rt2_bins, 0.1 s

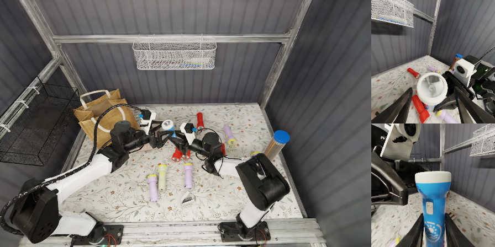R 343 -12 222, 44 89 6, 90 -44 -3, 34. L 343 13 275, 52 -85 -12, -82 -53 22, 75. Camera -124 -66 872, 64 0 -77, -2 -100 -1

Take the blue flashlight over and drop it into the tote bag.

0 128 128 128 128 127 128 255 128 128 128 128 128 128 44
